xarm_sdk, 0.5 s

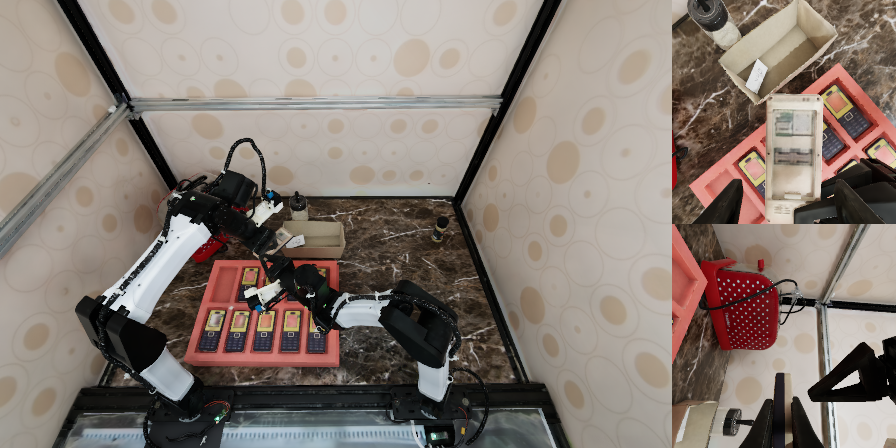R 310 131 214, 65 76 -3, -5 7 100, 14. L 347 127 258, 36 -30 -88, -65 -76 -1, 64. Camera -129 -55 885, 64 -1 -77, -1 -100 0
right.set_servo_cartesian([309.5, 130.5, 213.5, 91.5, 4.8, 139.3])
right.set_gripper_position(129)
left.set_servo_cartesian([346.8, 126.5, 257.6, -179.7, -27.8, -40.5])
left.set_gripper_position(575)

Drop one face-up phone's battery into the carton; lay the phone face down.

right.set_servo_cartesian([305.5, 132.5, 220.3, 90.0, 11.7, 140.3])
right.set_gripper_position(0)
left.set_servo_cartesian([341.9, 124.0, 261.7, -179.9, -29.0, -39.7])
left.set_gripper_position(578)
